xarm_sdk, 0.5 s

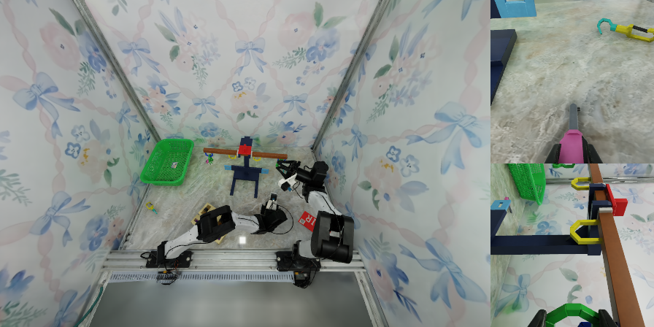R 365 -221 278, 53 85 -2, 3 1 100, 37. L 298 -208 27, 92 -21 -33, -23 -97 -1, 20. Camera -121 -56 898, 63 0 -78, 0 -100 0
right.set_servo_cartesian([365.3, -221.1, 278.0, 91.2, -1.2, 148.1])
right.set_gripper_position(341)
left.set_servo_cartesian([298.3, -208.2, 26.9, -178.3, -70.5, -14.6])
left.set_gripper_position(180)

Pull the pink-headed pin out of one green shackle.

right.set_servo_cartesian([370.1, -224.3, 273.8, 91.8, -2.3, 146.5])
right.set_gripper_position(240)
left.set_servo_cartesian([298.3, -208.3, 27.0, -178.6, -70.5, -14.3])
left.set_gripper_position(79)
